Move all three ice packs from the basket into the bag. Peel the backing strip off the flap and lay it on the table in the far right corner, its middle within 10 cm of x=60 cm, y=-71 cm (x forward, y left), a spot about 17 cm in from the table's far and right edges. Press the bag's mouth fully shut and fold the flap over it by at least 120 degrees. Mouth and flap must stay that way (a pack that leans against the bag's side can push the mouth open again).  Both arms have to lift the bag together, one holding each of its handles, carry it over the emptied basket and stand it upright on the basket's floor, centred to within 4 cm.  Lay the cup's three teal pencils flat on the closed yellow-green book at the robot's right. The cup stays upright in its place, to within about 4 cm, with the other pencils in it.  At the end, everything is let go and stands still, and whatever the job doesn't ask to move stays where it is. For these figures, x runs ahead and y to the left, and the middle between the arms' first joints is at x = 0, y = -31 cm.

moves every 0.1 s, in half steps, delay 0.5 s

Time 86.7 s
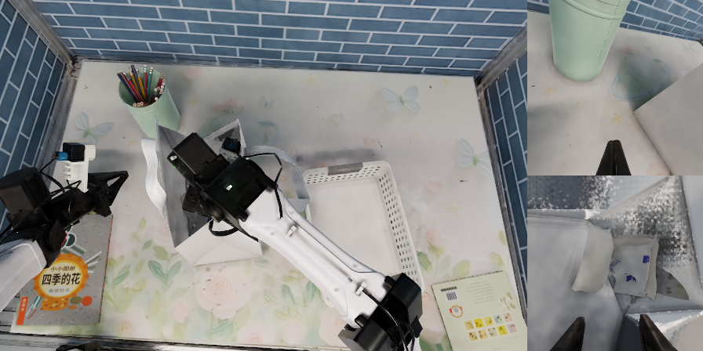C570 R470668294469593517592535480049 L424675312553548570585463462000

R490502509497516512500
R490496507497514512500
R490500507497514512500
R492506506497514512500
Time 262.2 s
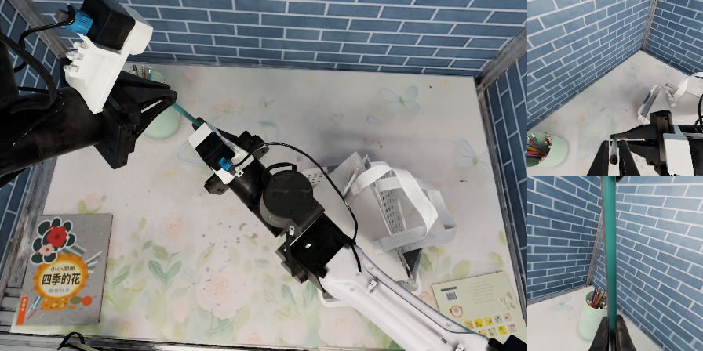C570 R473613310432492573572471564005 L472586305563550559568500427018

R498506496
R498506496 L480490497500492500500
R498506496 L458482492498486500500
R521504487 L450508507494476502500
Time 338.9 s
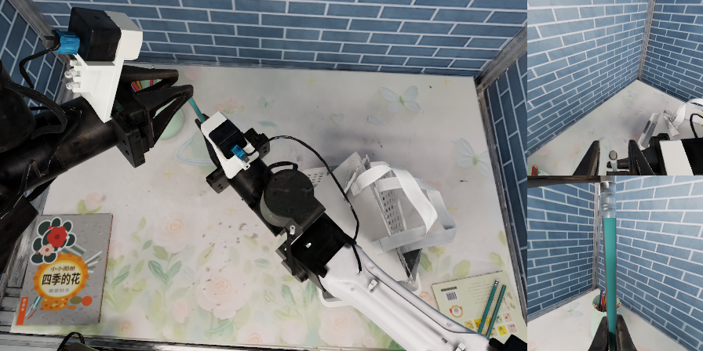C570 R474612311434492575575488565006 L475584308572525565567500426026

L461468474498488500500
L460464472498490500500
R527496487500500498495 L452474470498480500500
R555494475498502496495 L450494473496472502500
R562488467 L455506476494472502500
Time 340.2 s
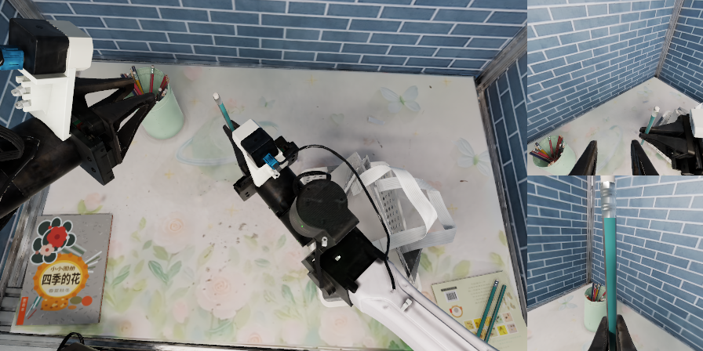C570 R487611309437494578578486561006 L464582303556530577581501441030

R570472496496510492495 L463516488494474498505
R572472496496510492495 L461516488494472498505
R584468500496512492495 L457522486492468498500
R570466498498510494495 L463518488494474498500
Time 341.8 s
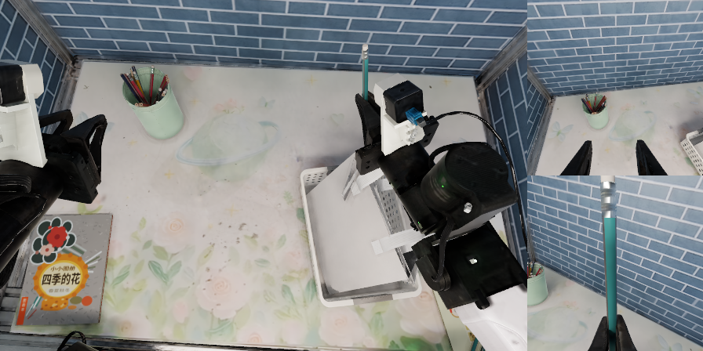C570 R535604318464511593590479537006 L445591299513540591599500485039

R562480467492510496495 L494504492
R562488461488510499495 L494502492
R574494458486512499495 L496502494
R560486461490510499495
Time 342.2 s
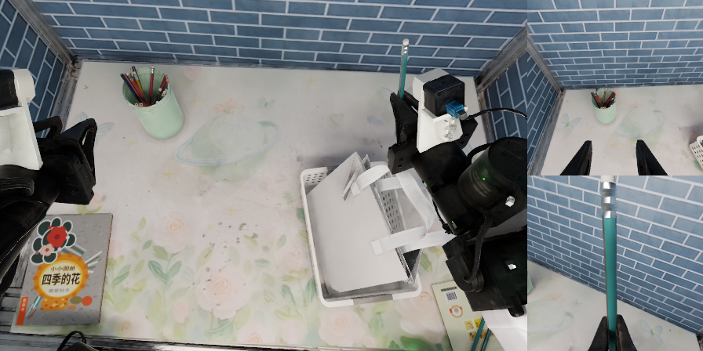C570 R547604318473517595593478531006 L442592299506542590600501493039

R554494457488510499495
R554502453486510501495
R563508447482512501495
R552502453486510501495
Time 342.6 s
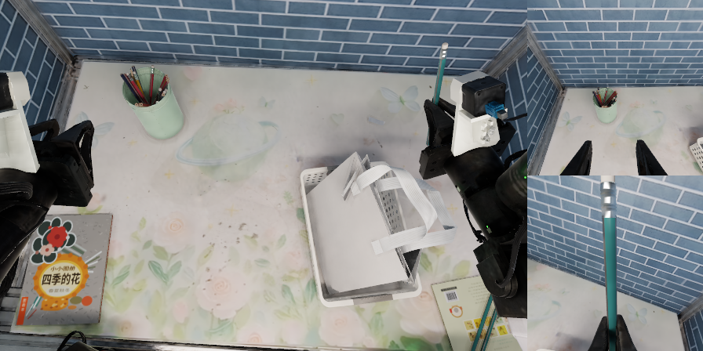C570 R560605315481524595594478524006 L441592298505542591600500495039

R543510450484510501495
R541518446482510503495
R551524439480512503495
R541518446484510503495
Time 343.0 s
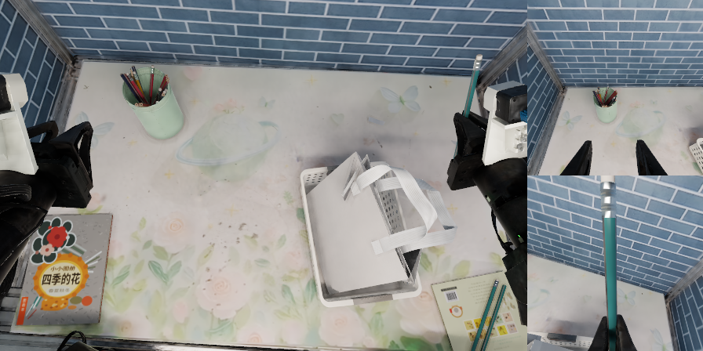C570 R571608312490531594596479517006 L441593298504542591600499496039

R533530444480510505495
R529542442476510507495
R537554434474512509495
R529546442478510507495
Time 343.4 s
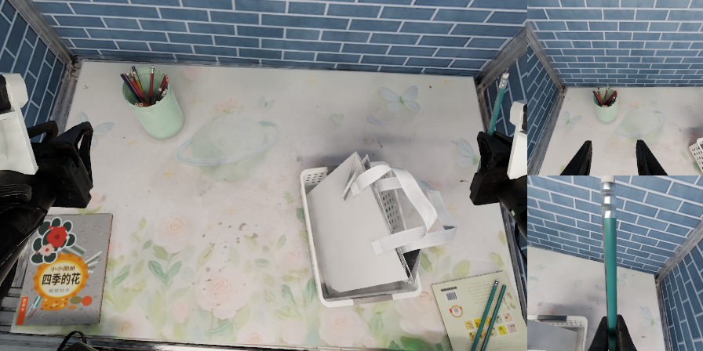C570 R581612306498540592597480511006 L441593298504542591600499496039

R521550441478510507495
R519550439476510509495
R526560431474512509495
R521546441478510509495
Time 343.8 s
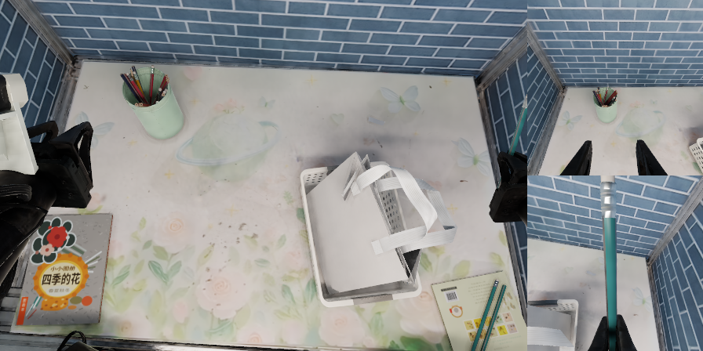C570 R589617300505548588598482504006 L441593298504542591600499496039

R513550439478510509495
R511552437479510511495
R516562429475514513495
R511548441479510511495
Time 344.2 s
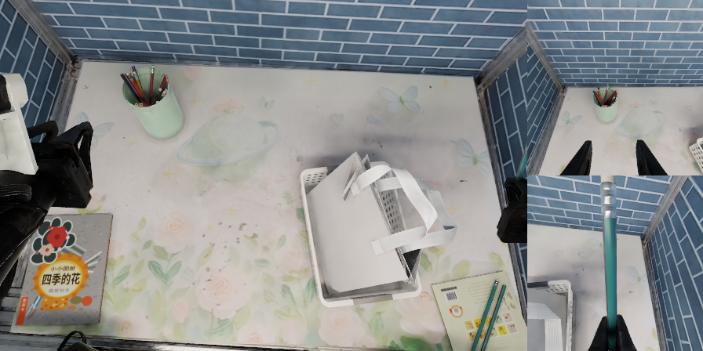C570 R596625292511558581599485497006 L441593298504542591600499496039

R507548442479510511495
R507554438479510511495
R510564427475514513495
R503550440481510511495
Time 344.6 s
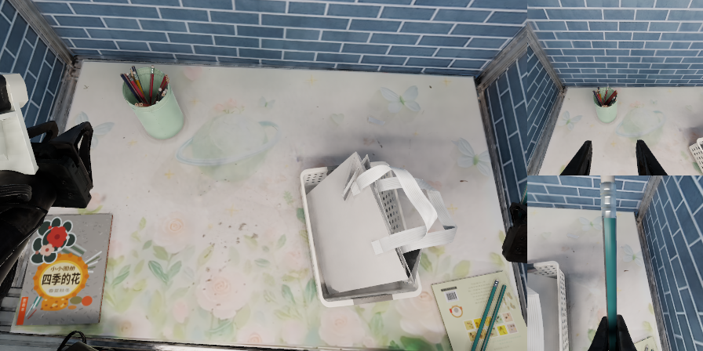C570 R602633284515566573599488490006 L441593298504542591600499496039

R501548440481512511495
R503552438479512511495
R506562428477516513495
R503548440479512511495
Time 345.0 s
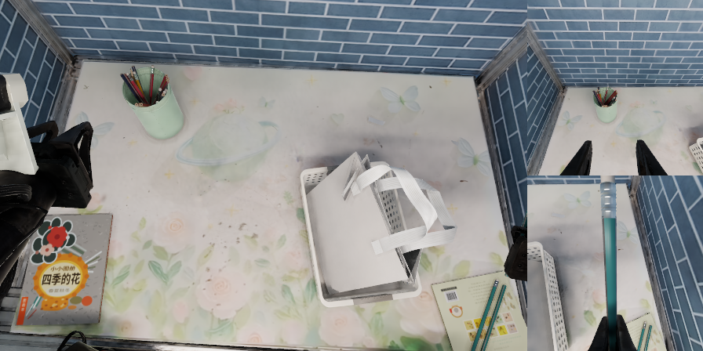C570 R606642276518575564598491483006 L441593298504542591600499496039

R499550438479514511495
R501550436478514509495
R502566426475518513495
R499550438479514511495
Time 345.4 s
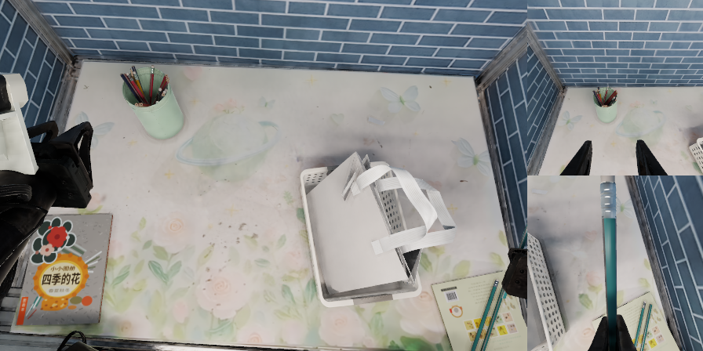C570 R609651268518581555597494476006 L441593298504542591600499496039

R497548440479514511495
R497552438479514511495
R498562430475516515495
R495552440479514513495
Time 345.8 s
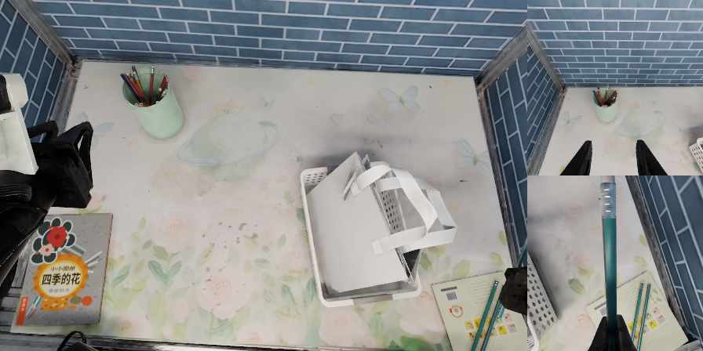C570 R611659260519587545595496468006 L441593298504542591600499496039

R493542448481510513495
R490536454483508511495
R490536456485508511495
R488532461485508511495
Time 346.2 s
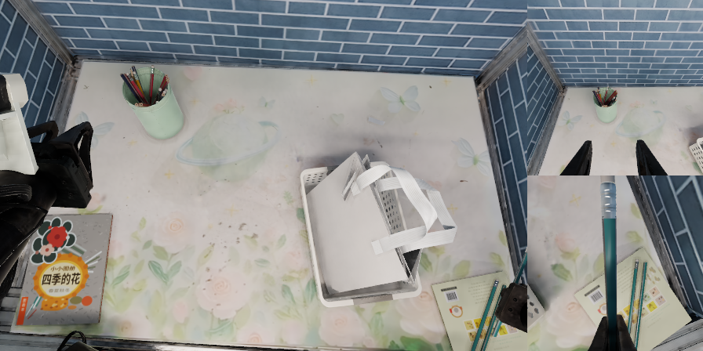C570 R613668252518592535592497460006 L441593298504542591600499496039

R490526466488506509495
R493520472490506509495
R491518474490504509495
R489516477490504509495
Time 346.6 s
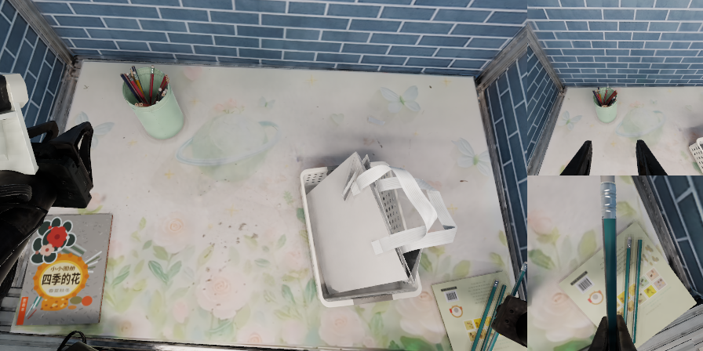C570 R614675245516595526589497454006 L441593298504542591600499495039

R489516477490504509495
R489516477492504508495
R487512479492504506495
R485508485494502506495
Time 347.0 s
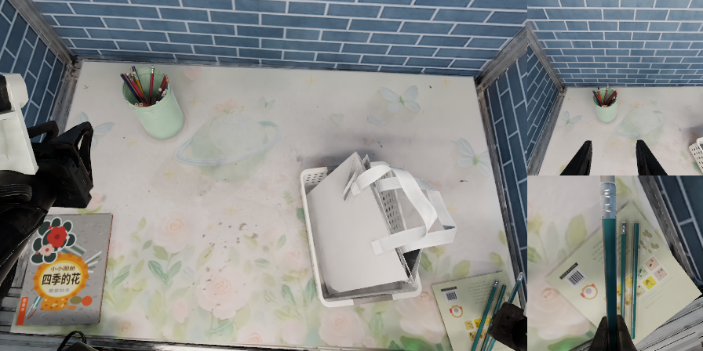C570 R614679241515596522587498451006 L441593298504542591600499495039

R485504487494500506495
R485502489496500506495
R485502489496500506495
R485502489496500506495
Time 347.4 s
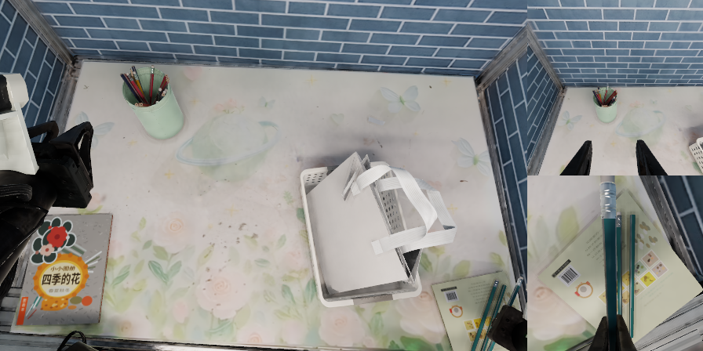C570 R615681239514597519586498449006 L441593298504542591600499495039

R485502491496500506495
R488502493496500506495
R490500495
R494500496
hold
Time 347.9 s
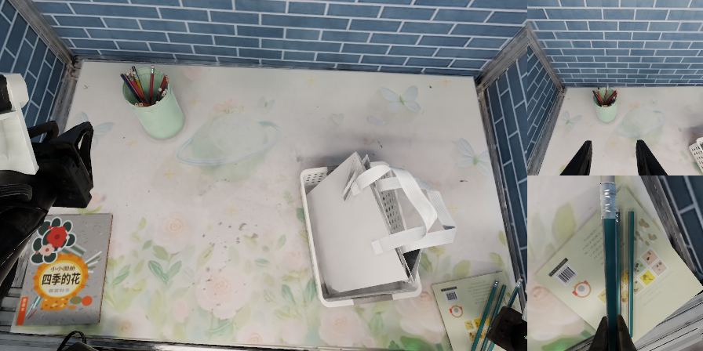C570 R615681239514597518586497449006 L441593298504542591600499495039

hold
hold
R502498502
R502498502
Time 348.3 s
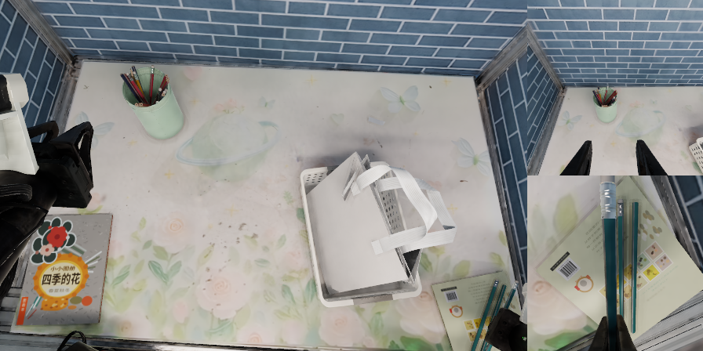C570 R613682237511598517586499449006 L441593298504542591600499495039

R502498502
R502498502
R502498502
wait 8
R502528506494500502495
R501556512488500507495
R501558510488500507495
R496568506486502509495
R502564506488504505495
R502560506490504505495
